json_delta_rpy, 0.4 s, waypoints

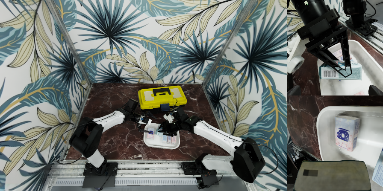R 192 -68 125, 1 68 -73, -10 -73 -68, 42. L 224 -11 162, -26 -90 -35, -86 38 -33, 88. Camera -109 59 880, 63 -2 -78, -1 -100 2

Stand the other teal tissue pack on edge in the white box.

{"right": {"position": {"x": 3.2, "y": 4.7, "z": 13.8}, "rotation": {"roll": 3.2, "pitch": -3.2, "yaw": 1.2}, "grip": 0.34}, "left": {"position": {"x": -8.0, "y": -1.2, "z": -5.0}, "rotation": {"roll": 0.0, "pitch": 1.0, "yaw": -1.0}}}
